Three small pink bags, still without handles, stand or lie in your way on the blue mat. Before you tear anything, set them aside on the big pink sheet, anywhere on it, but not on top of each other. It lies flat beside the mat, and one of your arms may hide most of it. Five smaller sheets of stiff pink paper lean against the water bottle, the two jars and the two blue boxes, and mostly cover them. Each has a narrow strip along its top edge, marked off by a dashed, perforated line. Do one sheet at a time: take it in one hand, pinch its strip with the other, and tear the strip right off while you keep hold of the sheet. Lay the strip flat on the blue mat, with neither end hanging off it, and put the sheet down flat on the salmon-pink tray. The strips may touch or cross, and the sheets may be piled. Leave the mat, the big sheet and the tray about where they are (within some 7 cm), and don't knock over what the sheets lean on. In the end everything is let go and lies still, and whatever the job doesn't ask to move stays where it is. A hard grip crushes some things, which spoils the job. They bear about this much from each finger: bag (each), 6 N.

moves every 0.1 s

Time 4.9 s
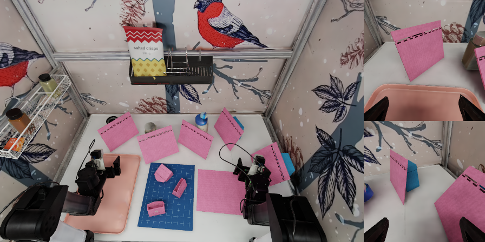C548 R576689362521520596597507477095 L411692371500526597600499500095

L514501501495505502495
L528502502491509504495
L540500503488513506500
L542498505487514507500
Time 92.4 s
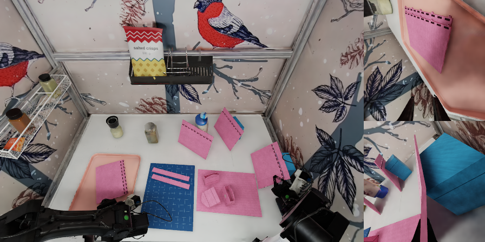C548 R602698348490534594578562486002 L421692318447555565517582445026

R495492499
R490480498
R486469498
R477465496499498503498
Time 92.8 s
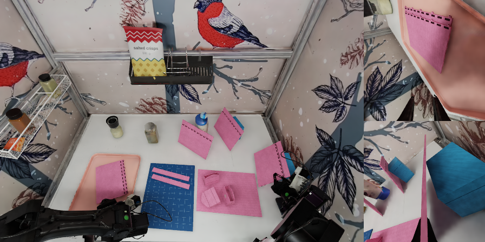C548 R600692348492534594579559485002 L421692318447555565517582445026

R470470494498497507498
R465476492496495510498
R462479492495494512498
R461480491494494513498
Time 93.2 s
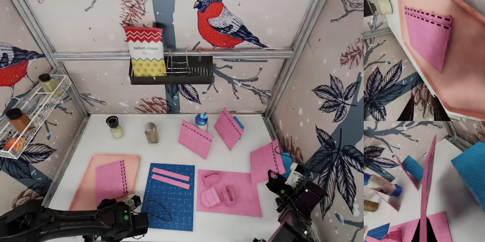C548 R590683346486534593577563488002 L421692318447555565517582445026

R461479491495493513498
R461478491495494513498 L511494506501506495529
R460477491496493513498 L523488512501512490529
R459478491496494513498 L534483517501518485515
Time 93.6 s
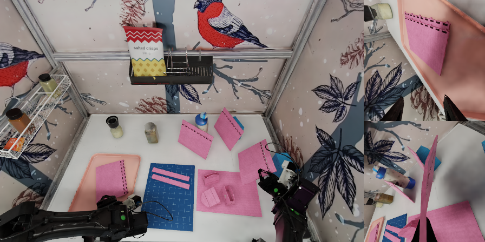C548 R577678345475535590570570491002 L423691319454558567518580443054

R460477492496494513498 L541478521502521484500
R460478492496495513498 L544476524504523485500
R461479493497496513498 L544475525505524486500
R461480494497497513498 L544475525506525486500
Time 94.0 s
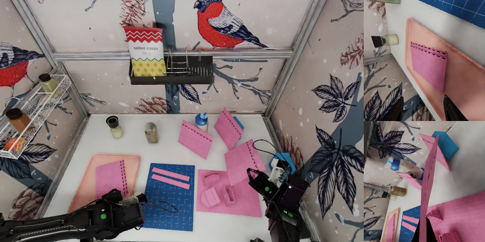C548 R563673343465535587563578494002 L433686324478563575518578440054

R461481495498498514498 L544475525506525486500
R461484495497499514498 L543477524507526487500
R462486496497500514498 L543479524507527488500
R464490497498502514498 L542479523509529489500
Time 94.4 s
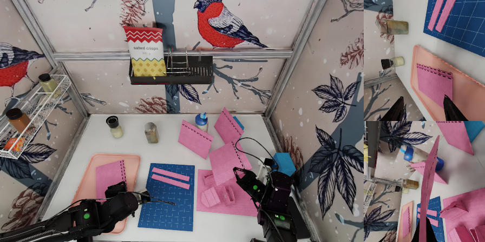C548 R548669341455532583553585496002 L442683330501562578512578438054

R465493499498503515498 L542476523512529489500
R466491502499505515498 L540474523514530489500
R467486505501506515498 L539472523516530489500
R469483508503508515498 L536469524518530489500
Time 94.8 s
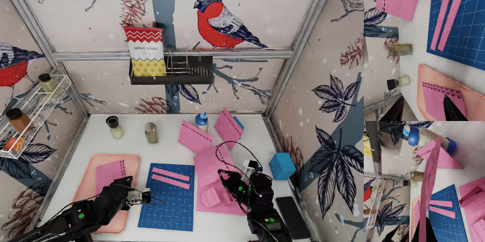C548 R535669340449531580543590493002 L447682334520558579504580440054

R470483510503509515498 L536466524520531488500
R470484512503510515498 L535463525522531487500
R470481513503510516498 L535460524523532486500
R470478515504511517498 L535458524524533486500
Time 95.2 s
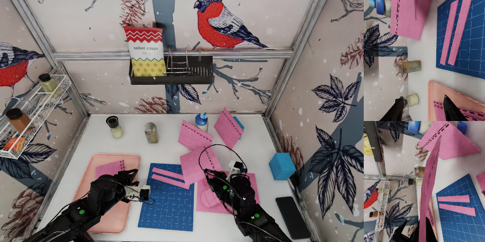C548 R521670341447528580533594489002 L452680341541549577497585448054

R470476515505511518498 L533458523524533487500
R469472516505510518498 L531456521526533486500
R468465517507510520498 L530454519527533486500
R480462516508509517498 L525455511525526488500
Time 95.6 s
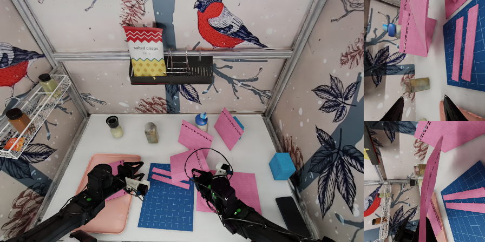C548 R508673344450527582523596482002 L458680350565537567494590456054

R481462515508508517498 L523455509525524489500
R482465513507507516498 L520454509524522489500
R478469512505506515498 L515459513522520490500
R483472508505504512498 L512459510520515492500
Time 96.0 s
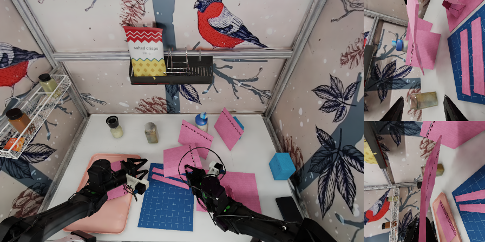C548 R501670347452521585513598483002 L461678353577527557494593464054

R488473508505504511498 L511455509522514492500
R489474508505504510498 L510457508521512493500
R487477507504503509498 L507464510519511494500
R488478506504502508498 L506466509517510495500
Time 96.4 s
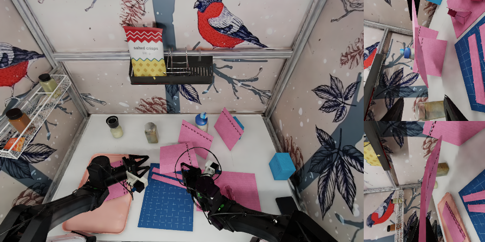C548 R498669348453518586508598483002 L463675354583520552496595470054

R490479506504502508498 L505466509517509495500
R490479506504502508498 L505467508516508495500
R489480505503501507498 L505470508516508495500
R489480505503501507498 L504472508515507496500
